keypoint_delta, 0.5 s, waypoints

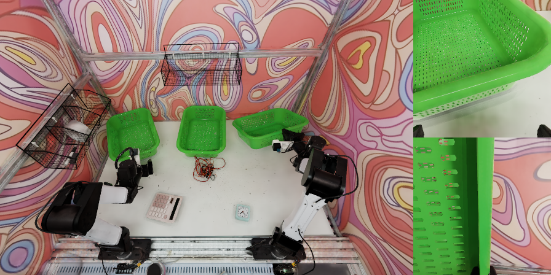R 372 685 610, -34 6 94, -1 -100 6, 7. L -364 770 498, -12 42 90, 99 8 10, 91. Camera 853, -3 76 65, 100 3 0

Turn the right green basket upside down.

R417422415544487514568508515
